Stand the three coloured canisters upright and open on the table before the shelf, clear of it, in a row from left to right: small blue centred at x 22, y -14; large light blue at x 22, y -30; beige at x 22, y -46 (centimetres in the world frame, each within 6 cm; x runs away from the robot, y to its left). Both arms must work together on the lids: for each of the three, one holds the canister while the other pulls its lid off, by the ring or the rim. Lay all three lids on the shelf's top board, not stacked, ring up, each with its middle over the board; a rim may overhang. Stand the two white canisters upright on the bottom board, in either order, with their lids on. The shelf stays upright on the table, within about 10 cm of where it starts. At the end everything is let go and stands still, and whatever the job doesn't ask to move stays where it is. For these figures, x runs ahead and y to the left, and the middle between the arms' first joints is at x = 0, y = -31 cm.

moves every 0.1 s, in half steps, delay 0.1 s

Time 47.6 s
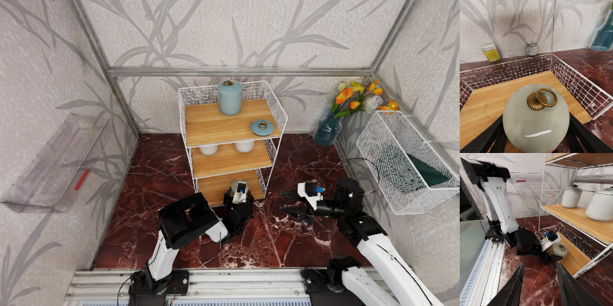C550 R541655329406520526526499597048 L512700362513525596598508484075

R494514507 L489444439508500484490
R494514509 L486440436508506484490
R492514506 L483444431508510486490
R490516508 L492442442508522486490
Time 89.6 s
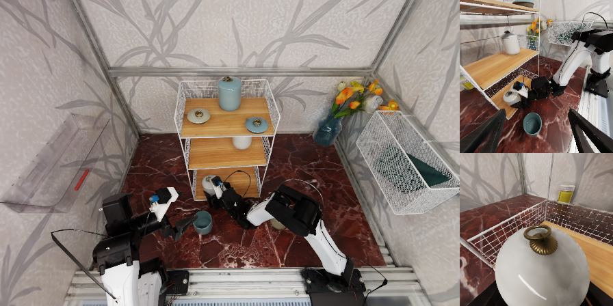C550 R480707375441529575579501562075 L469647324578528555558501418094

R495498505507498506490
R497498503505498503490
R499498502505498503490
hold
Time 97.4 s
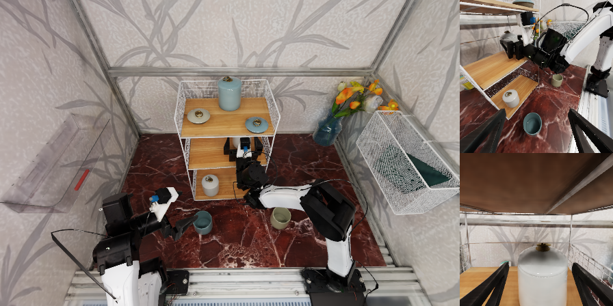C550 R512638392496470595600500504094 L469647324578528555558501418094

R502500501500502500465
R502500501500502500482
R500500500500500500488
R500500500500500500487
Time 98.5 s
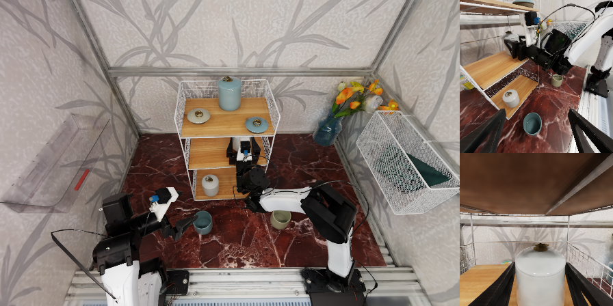C550 R512638385496470595600500504073 L469647324578528555558501418094

R513490450
R516488448
R513488452
R513490458
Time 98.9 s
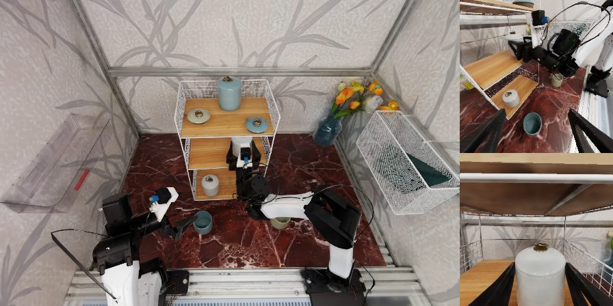C550 R512638380497470595600500503073 L469647324578528555558501418094

R512492464
R513494466
R511496468
R511498466
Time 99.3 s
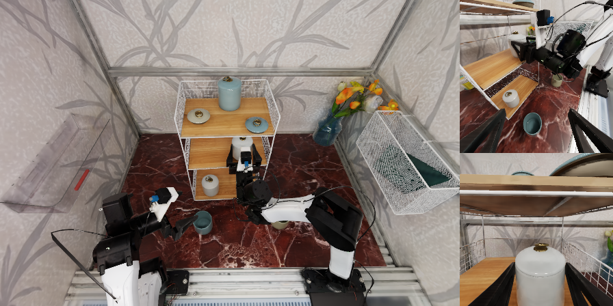C550 R512638376497469595600500503073 L469647324578528555558501418094

R510498470
R509498475
R509498482
R508498484
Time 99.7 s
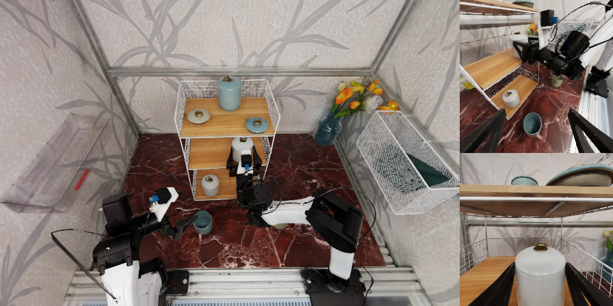C550 R512638374497469595600500503073 L469647324578528555558501418094

R508498484
R508498484
R507498487
R505498495
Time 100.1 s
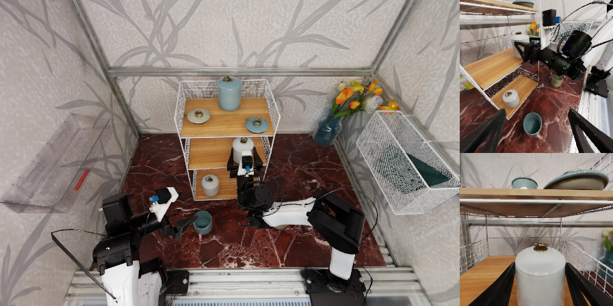C550 R513638373497469595600500503073 L469647324578528555558501418094

R504498499
hold
hold
hold
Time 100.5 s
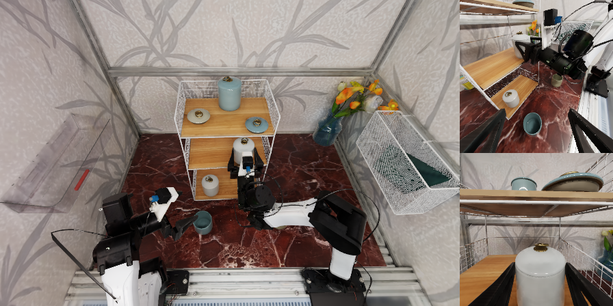C550 R513638372498470595600500503073 L469647324578528555558501418094

hold
hold
R500498500500498500522
R500500500500500500522
R500498500500500500516
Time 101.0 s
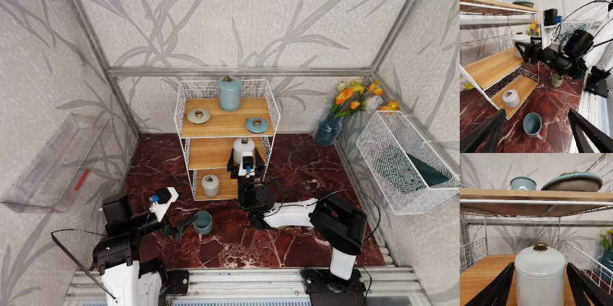C550 R514638372498470595600500502093 L469647324578528555558501418094

hold
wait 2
R497504503494498500500
R497508503485498500500
R498516506475498502500
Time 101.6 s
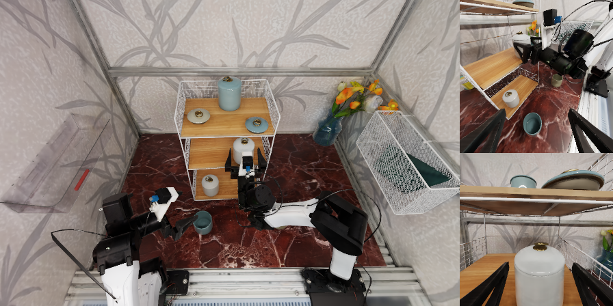C550 R514639373497473596600498502094 L469647324578528555558501418095

R500522508467500502500
R497532510458500501500
R493540511454500500500
R491542510454500500500
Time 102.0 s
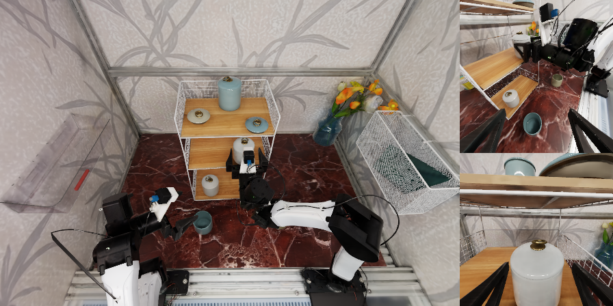C550 R514640374497489599600499503094 L469647324578528555558501418095

R494542509457500499500
R496542507463500499500
R500538508469500500500
R499532510473500501500
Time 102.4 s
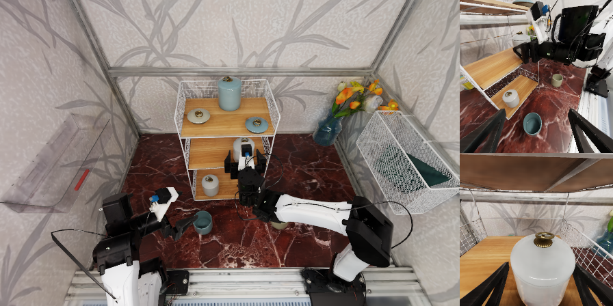C550 R513645374497508600600498503094 L469647324578528555558501418095

R497524512477500502500
R499512512482500504500
R499508510490500506500
R498506506495500505500
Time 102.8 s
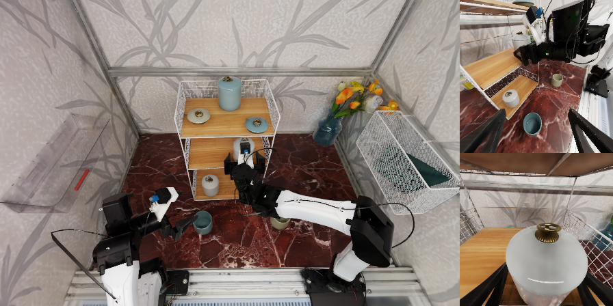C550 R513648375496517598600497504094 L469647324578528555558501418095

R497500505497500505500
R497496505498502506500
R496492507500502506500
R496492507502502507500
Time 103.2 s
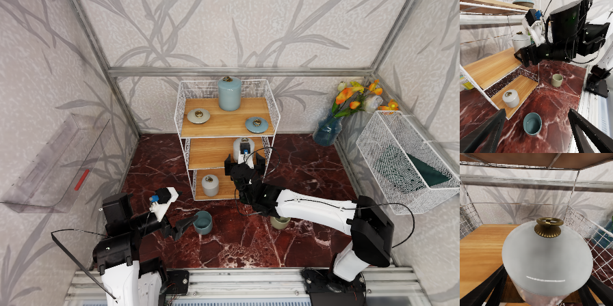C550 R513648375496519598600498504094 L469647324578528555558501418095

R498498506
R499502504
R497502503
R495502503
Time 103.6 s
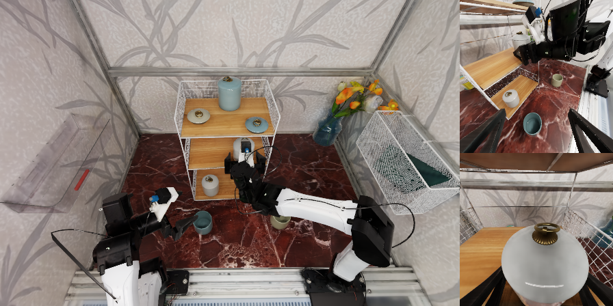C550 R513648375497518598600500504094 L469647324578528555558501418095

R495502503
hold
hold
hold
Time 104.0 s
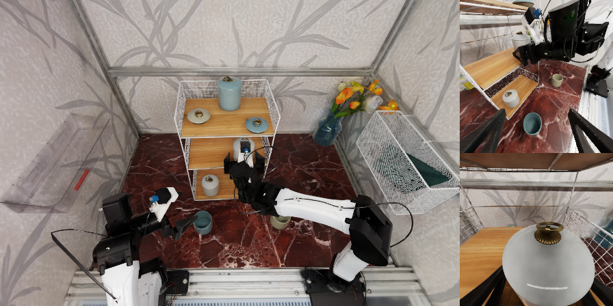C550 R513648376497518598600500504094 L469647324578528555558501418095

hold
hold
hold
hold
R502500499500500500467
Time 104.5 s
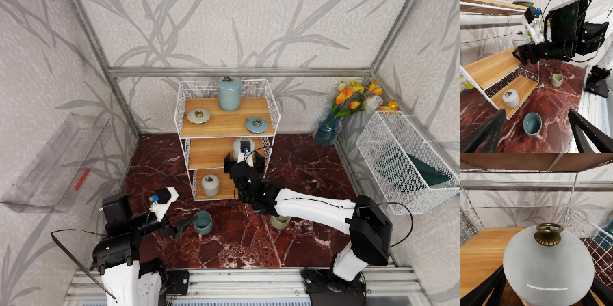C550 R513648376497518598600500504094 L469647324578528555558501418095

R502502499498500499467
R501502498498500499483
R501502498501500498487
R501502498499500498487
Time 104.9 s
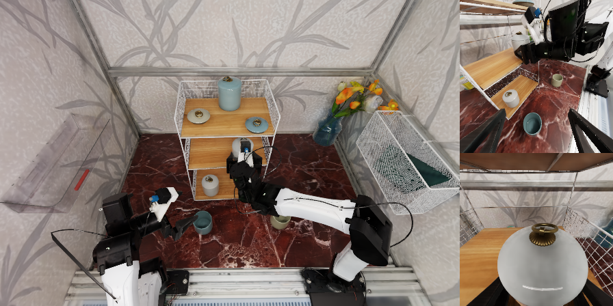C550 R513648376497518598600501503075 L469647324578528555558501418095

R501502498499500498487
R503490474
R503480449
R508482423
R511484404
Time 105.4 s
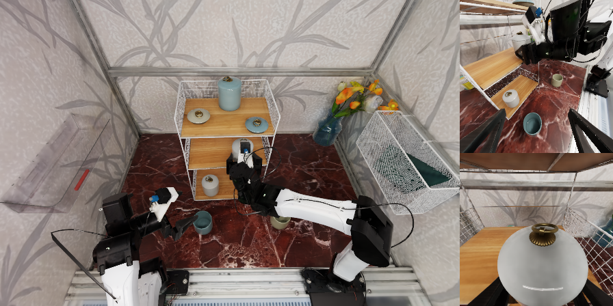C550 R512648371496519598600498504075 L469647324578528555558501418095

R518488399
R527488428503506505490
R529512445505510505490
R527534453505512505490
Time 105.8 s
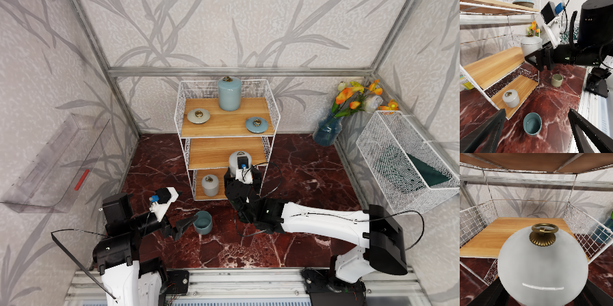C550 R510649358493521597600497508075 L469647324578528555558501418095

R523548450506514508490
R517552465508514510490
R513558483509514513490
R512570501509514513490
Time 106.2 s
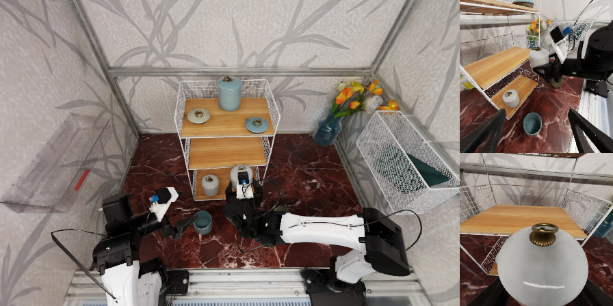C550 R511660351495522597600494506075 L469647324578528555558501418095

R510552503509512513490
R509548506509512515490
R507544506510514519490
R506558508510514517490
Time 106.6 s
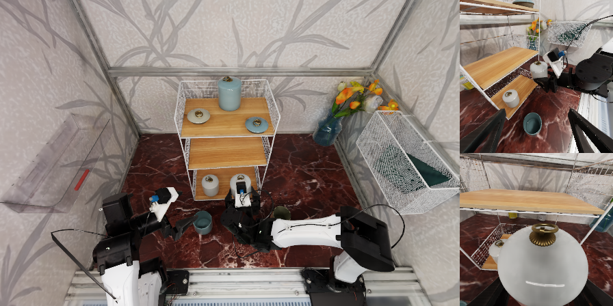C550 R511673352497522597600494504075 L469647324578528555558501418095

R511548505509512513490
R513548514509512513490
R510544523511512515490
R510554534511514515490
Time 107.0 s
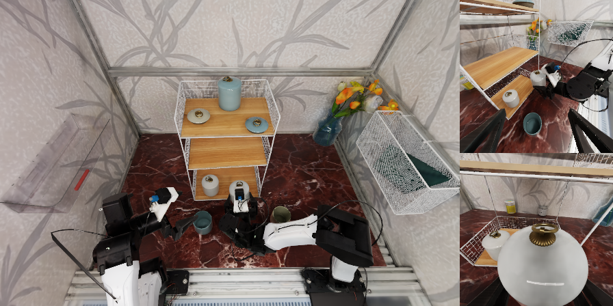C550 R510685353499522597600495503075 L469647324578528555558501418095

R514542526510512511490
R515532539510508511490
R511520554509506513490
R508526572509506513490
